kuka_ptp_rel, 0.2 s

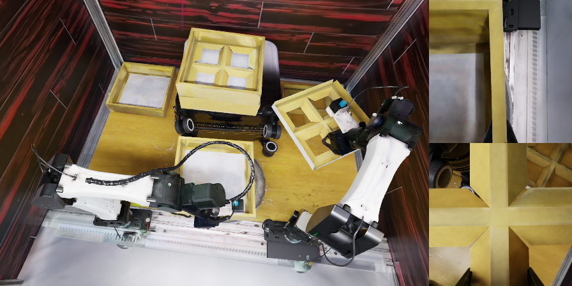R joints -30 74 85 -82 -23 -54, 249 -367 271, 44 20 -87, 46 -89 3, 46. L joints -88 77 60 -40 2 0, 10 -42 168, -2 -55 -84, -100 -2 4, 8. Camera -132 -25 914, 46 3 -89, 8 -100 1

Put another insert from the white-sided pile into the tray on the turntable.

R: PTP_REL {A1 0.18, A2 -0.28, A3 -0.14, A4 -0.27, A5 0.02, A6 -0.30}
R: GRIP(39.5)
L: PTP_REL {A1 0.34, A2 0.19, A3 -1.71, A4 2.08, A5 0.32, A6 0.41}
L: GRIP(0.0)
